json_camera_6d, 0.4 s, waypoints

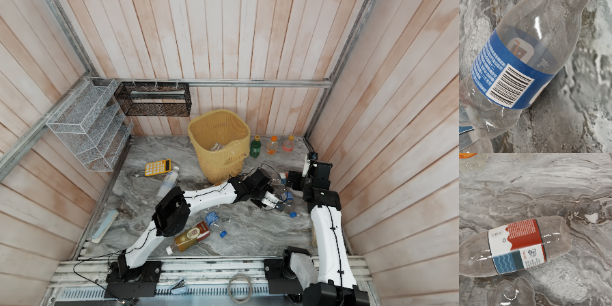R 298 101 777, 15 -12 98, 98 16 -13, 94. L 190 198 862, 67 30 68, -45 89 5, 38. Camera 882, 1 -64 -77
{"right": {"position": [0.298, 0.101, 0.777], "rotation": [0.140, -0.980, -0.143, 0.979, 0.158, -0.126], "gripper": 0.094}, "left": {"position": [0.190, 0.198, 0.862], "rotation": [0.591, 0.336, -0.734, -0.448, 0.893, 0.048], "gripper": 0.038}}

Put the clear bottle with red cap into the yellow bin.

{"right": {"position": [0.298, 0.101, 0.777], "rotation": [0.138, -0.980, -0.143, 0.980, 0.156, -0.126], "gripper": 0.095}, "left": {"position": [0.190, 0.182, 0.845], "rotation": [0.582, 0.337, -0.740, -0.421, 0.903, 0.080], "gripper": 0.032}}
